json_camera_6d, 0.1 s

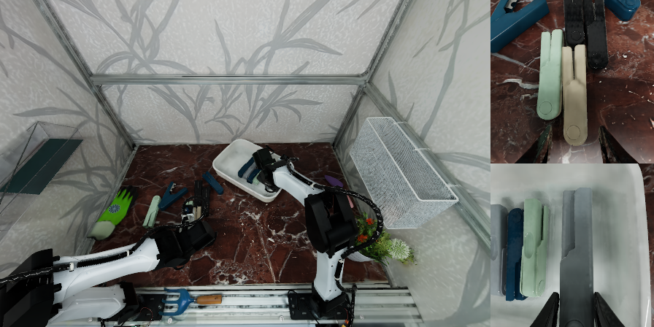R 116 78 868, 15 19 97, 81 54 -23, 31. L -196 256 733, -9 2 100, 99 -6 9, 46. Camera 795, 0 -64 -77
{"right": {"position": [0.116, 0.078, 0.868], "rotation": [0.568, -0.820, 0.070, 0.809, 0.542, -0.229], "gripper": 0.031}, "left": {"position": [-0.196, 0.256, 0.733], "rotation": [-0.058, -0.998, 0.017, 0.995, -0.057, 0.087], "gripper": 0.046}}

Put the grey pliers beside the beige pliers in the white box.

{"right": {"position": [0.102, 0.070, 0.887], "rotation": [0.633, -0.774, 0.036, 0.772, 0.627, -0.107], "gripper": 0.024}, "left": {"position": [-0.196, 0.269, 0.749], "rotation": [-0.077, -0.997, 0.006, 0.994, -0.077, 0.075], "gripper": 0.045}}
